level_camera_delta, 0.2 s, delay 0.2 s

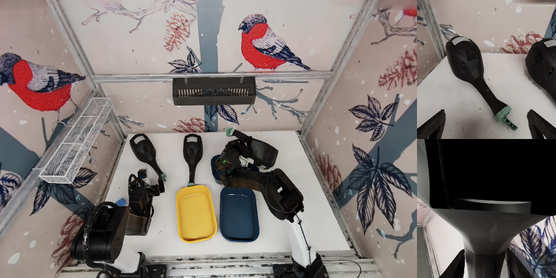R 175 653 590, 67 -7 74, -50 70 51, 44. L -277 777 462, -10 21 97, 99 1 10, 91. Camera 896, 0 74 67, 100 0 0

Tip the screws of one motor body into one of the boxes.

R493509507475499476456 L500500500
